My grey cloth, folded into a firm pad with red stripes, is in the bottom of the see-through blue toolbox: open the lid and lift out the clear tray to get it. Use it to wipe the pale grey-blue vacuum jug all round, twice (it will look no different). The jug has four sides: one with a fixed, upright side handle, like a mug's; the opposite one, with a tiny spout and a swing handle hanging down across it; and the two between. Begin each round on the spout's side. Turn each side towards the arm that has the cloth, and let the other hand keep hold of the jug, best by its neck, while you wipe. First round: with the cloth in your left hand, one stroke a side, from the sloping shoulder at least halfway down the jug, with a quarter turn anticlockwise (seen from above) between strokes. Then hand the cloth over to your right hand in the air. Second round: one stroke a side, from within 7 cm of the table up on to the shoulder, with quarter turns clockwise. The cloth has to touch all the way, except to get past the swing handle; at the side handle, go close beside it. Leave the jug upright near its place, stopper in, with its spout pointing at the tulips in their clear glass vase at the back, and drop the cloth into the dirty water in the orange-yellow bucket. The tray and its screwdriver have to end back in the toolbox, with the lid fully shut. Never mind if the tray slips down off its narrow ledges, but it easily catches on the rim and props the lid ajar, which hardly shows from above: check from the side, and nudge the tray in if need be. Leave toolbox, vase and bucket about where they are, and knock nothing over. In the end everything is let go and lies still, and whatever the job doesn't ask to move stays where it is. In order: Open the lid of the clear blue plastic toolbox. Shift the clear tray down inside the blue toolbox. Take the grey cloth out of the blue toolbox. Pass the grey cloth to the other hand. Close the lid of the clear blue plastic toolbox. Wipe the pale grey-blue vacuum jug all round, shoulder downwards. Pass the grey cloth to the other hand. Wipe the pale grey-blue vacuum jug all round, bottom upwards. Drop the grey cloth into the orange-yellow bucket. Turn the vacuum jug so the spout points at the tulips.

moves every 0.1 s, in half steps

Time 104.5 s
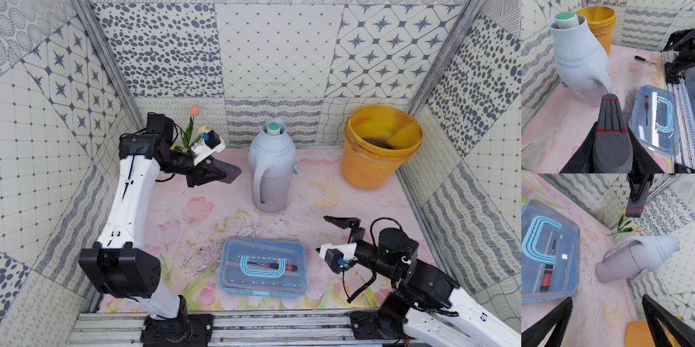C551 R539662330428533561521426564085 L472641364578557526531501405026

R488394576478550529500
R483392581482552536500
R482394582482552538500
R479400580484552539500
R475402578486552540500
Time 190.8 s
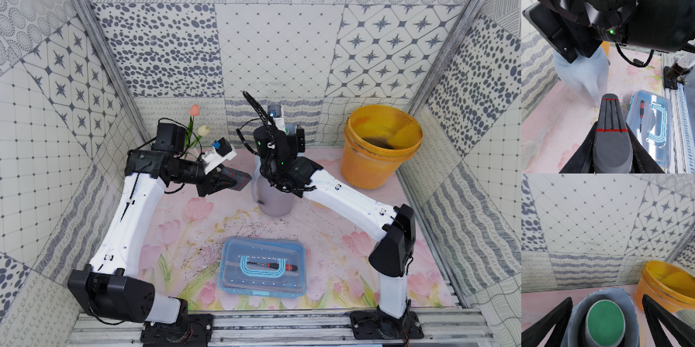C551 R515628396519515597597481484086 L479641357578556528534500406026

R523366449524444542500
R523366444523436544500
R516380437522430545500
R499398430521426544500
R483416418520422542500
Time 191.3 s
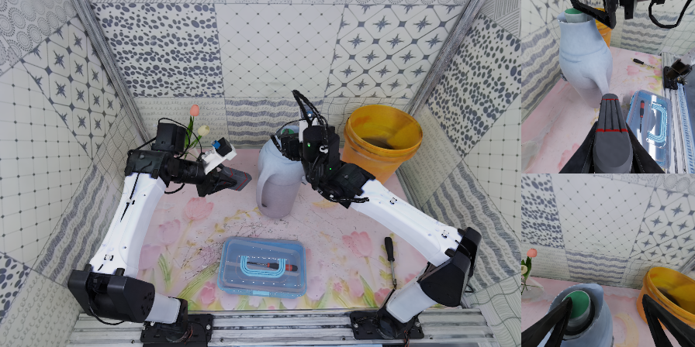C551 R529622387493518598598485510086 L479641357578556528534500406026

R470426408519418539500
R463436404521416535500
R461434403523416532500
R458438409529418526494
R453440410534418522494
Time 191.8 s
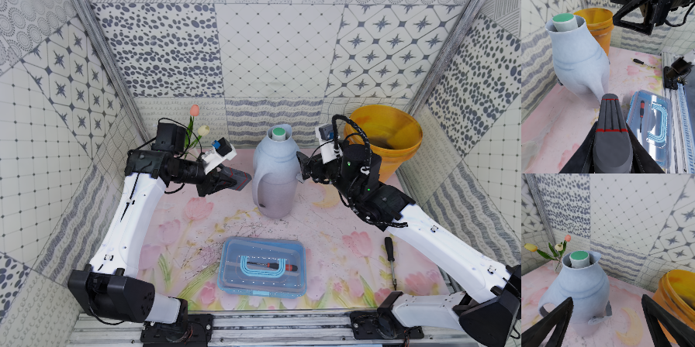C551 R533629375461521590590486542082 L479641357578556528534500406026

R450444411539418516500 L525500489491490492490
R451444409545418514500 L552500479481480482490
R456442405548420514500 L569496468472474472490
R460440402550422513500 L571482469472468465490
R464438396555424513500 L562478473473468463490
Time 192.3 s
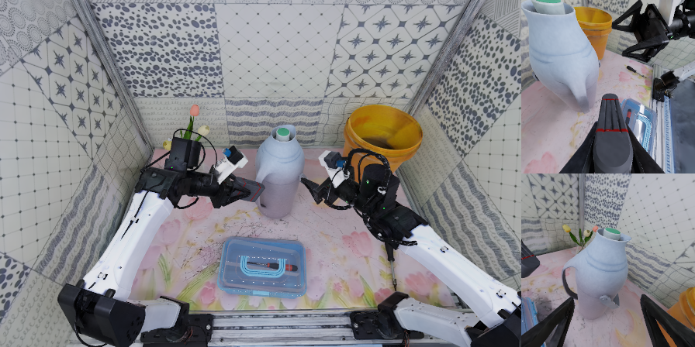C551 R535641365436520574570475567081 L490644350581552527541482411025

R467442390555424513500 L558480471473472463490
R470448385556426512494 L554480471472476465490
R472450384556426512494 L550480469472478465490
R468434403549438515500 L535480483481482473490
R472440401549440515500 L529480482483484474490
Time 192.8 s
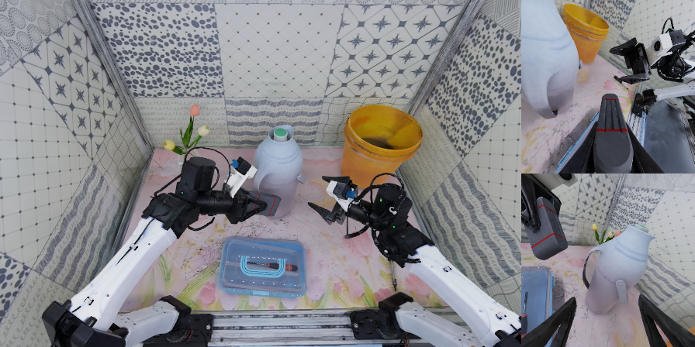C551 R536650353419514557548461578076 L500645340587542527545459421025

R477448396550438513500 L528480479481486473490
R482450404546444513500 L525482480484488477490
R486456401546446513500 L526482476484490477490
R486462397547444511500 L526482476485490475490
R487466402542448511500 L522486478487492479490
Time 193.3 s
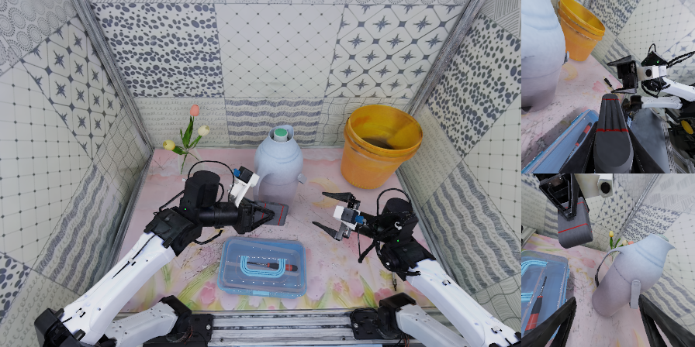C551 R538657343410509543533449580076 L505646333590535524541443429026

R492472405541450510500 L527488477487492479490
R492474410541452510500 L532486481489494480490
R495480414537456508500 L533490482489494480490
R484464428532462509500 L535490495495494485490
R476448442528466512500 L535490504499494490490
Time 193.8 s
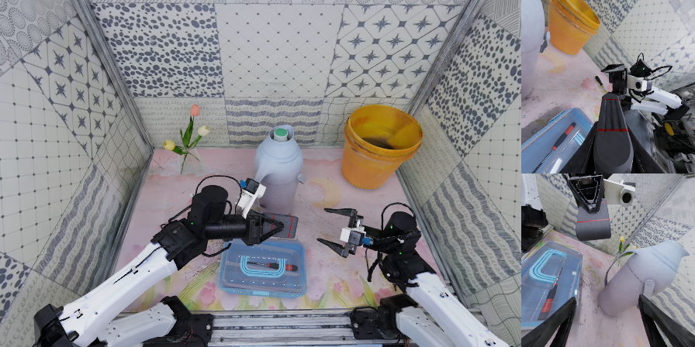C551 R540663335406507534523441577076 L511648326593530521536433435026

R473440454523470511500 L533488510504494493490
R473442459521474512500 L531494514503494495490
R473446459517474510500 L526498515504494498490
R475444463516476512500 L524498514504494498490
R476446465516478512500 L522498513504496498490
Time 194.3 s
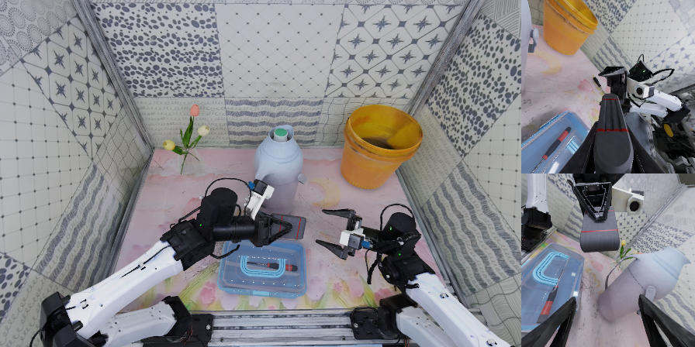C551 R539663333405506531521439576076 L516649326593530521536433435026

R477446468515480511500 L523498511505496496490
R477446468515480511500 L522498510505496496490
R480444467514480513500 L517496510505496496490
R481444468514480513500 L512492511
R482444467514478513500 L508492514
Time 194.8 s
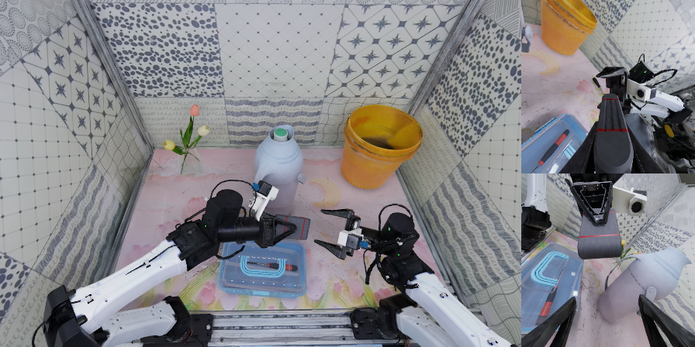C551 R538663333405506531521439576076 L518650326593529521536433435026

R482444467514478513500 L507492511
R485446470514480513500 L506494510
R488450477513484510500 L506494510
R493460484512488507500 L505494507
R496474491509494505500 L504496505
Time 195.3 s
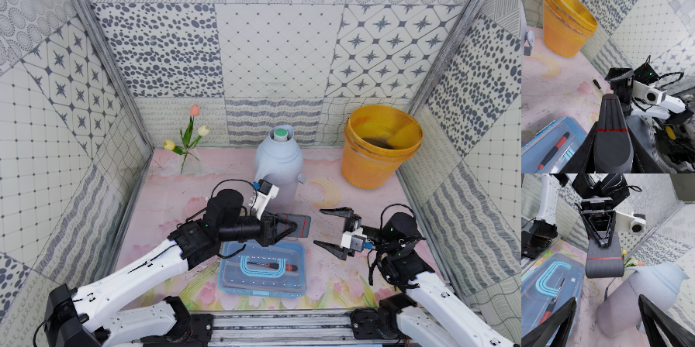C551 R536657330403500523518436575076 L519649327593528523536434435026

R500490496505498503500 L503496502
hold
hold
R502506501
R501506503
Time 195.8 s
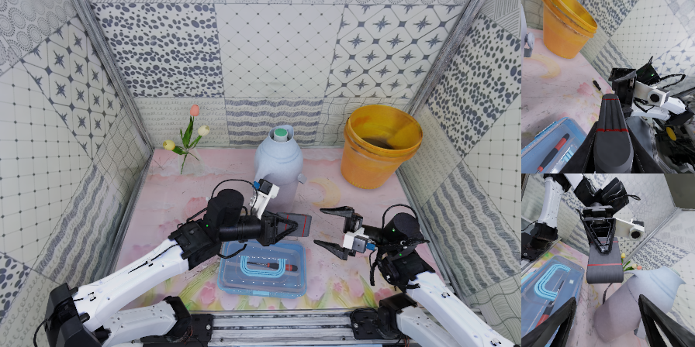C551 R535655329402498522518435574076 L519649327593528523536434434026

R501508503
R501508503
R500508500
R500508500
R500508500
R500508500
R500508500
R500506500
R499502502
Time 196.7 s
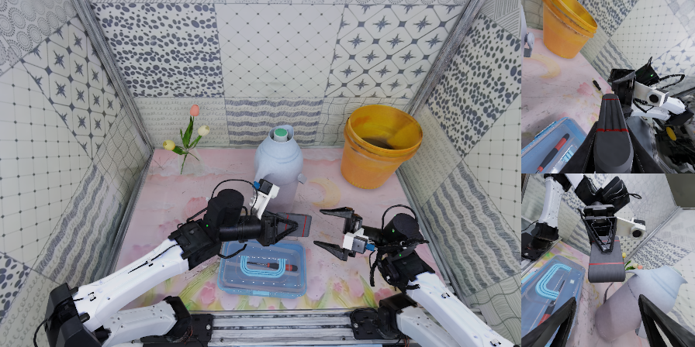C551 R535656329402499522518435574076 L519649327593528523536434434026

R501500503
hold
hold
R484494512500506500500
R468488519500510500500
R453480514500508500500
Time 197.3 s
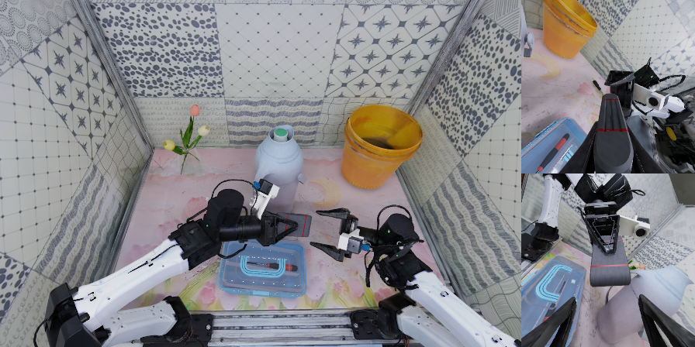C551 R532657328402500522517437575076 L519649327593528523536434434026

R451468513502508501500
R456460509505508503500
R461460507507506504500
R468464507505506503500
R481470510505506503500
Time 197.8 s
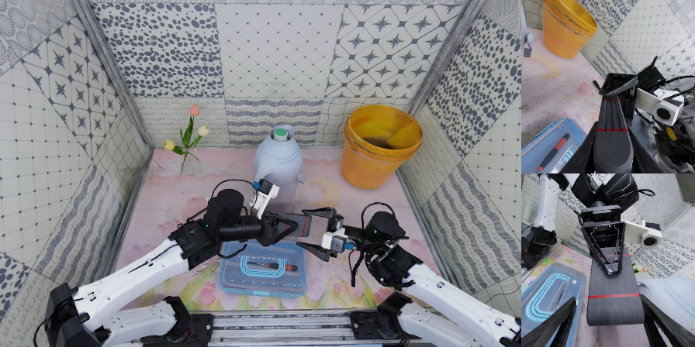C551 R523654328402501522516437576076 L519649327593528523536434434026

R484468507505504503500
R485472505505502503500
R483468502504500505500
R483468502506500506500
R483468502506500506500
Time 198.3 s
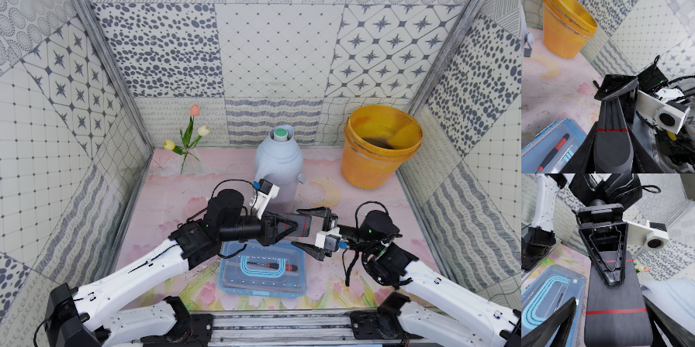C551 R520654328403503522516438577076 L519649327593528523536434434026

R483464502506500506500
R486462501508500507500
R491464504508500507500
R495470504506502506500
R497470505506500506500
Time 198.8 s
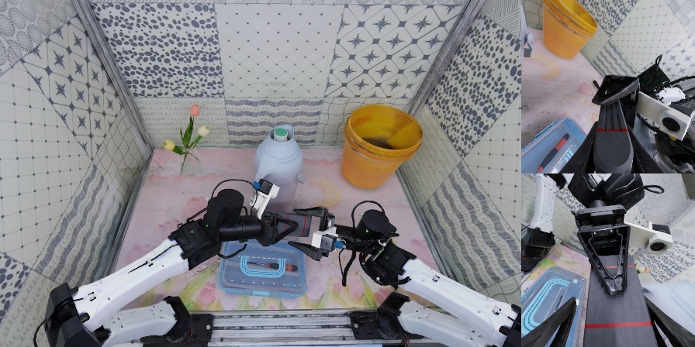C551 R518654327403503522516438577076 L519649327593528523536434434026

R496468502506500506500
R497470501506500506500
R497476501506500506500
R500486500
R500490500
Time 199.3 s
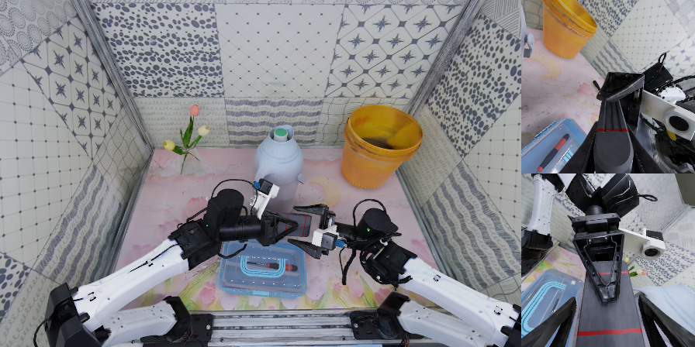C551 R518651328403500523517436575076 L519649327593528523536434434026

R500492500
R500494500
R500496500
hold
hold
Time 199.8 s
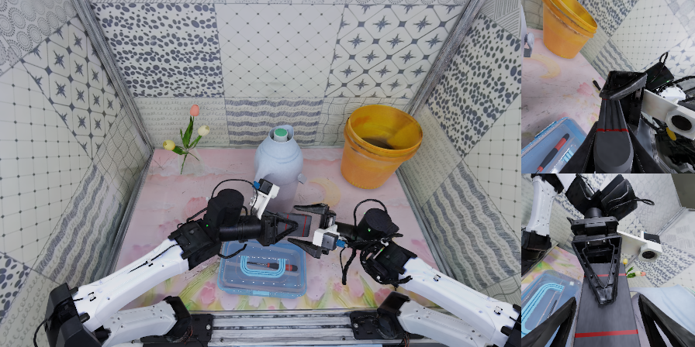C551 R518650328403499523518436574076 L519649327593528523536434434026

hold
hold
R500502500498500499465
R500500500498500499465
R500500500498500499481
